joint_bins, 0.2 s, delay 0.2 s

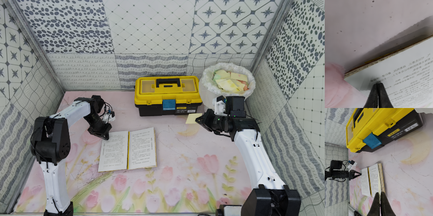R joints -3 76 66 -39 -35 31, 355 -217 228, 55 56 -62, -9 -70 -71, 0. L joints -8 124 95 -65 12 14, 389 223 26, -12 -20 -97, -34 -91 23, 0. Camera -111 -64 884, 63 0 -78, 0 -100 0

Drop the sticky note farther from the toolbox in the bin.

124 135 152 116 136 119 0 128 128 128 128 128 128 0
